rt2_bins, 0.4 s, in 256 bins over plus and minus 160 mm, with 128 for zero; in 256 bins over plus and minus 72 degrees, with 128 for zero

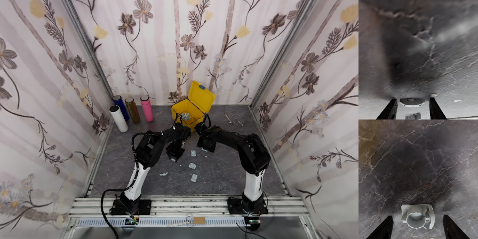R 339 -125 25, 19 -8 -98, -39 -92 0, 65. L 266 89 14, -30 16 -94, -49 -87 0, 41. Camera -131 62 897, 63 -1 -77, -1 -100 1

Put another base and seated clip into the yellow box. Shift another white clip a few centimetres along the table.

0 129 128 129 128 128 128 88 128 128 128 128 128 128 150
